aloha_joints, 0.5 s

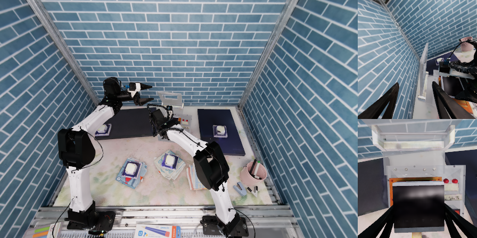R joints 40 123 103 -34 33 35, 475 -28 144, 73 -10 -68, -11 -99 2, 87. L joints -8 128 114 11 70 31, 540 74 327, 22 -97 -1, -86 -19 -48, 66. Camera -30 -91 800, 64 1 -77, 3 -100 1
[-0.131, 2.226, 1.986, 0.201, 1.215, 0.540, 0.70, 0.696, 2.144, 1.804, -0.598, 0.575, 0.605, 0.93]

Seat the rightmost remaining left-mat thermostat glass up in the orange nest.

[-0.131, 2.226, 1.986, 0.201, 1.215, 0.540, 0.70, 0.695, 2.143, 1.807, -0.578, 0.562, 0.602, 0.49]
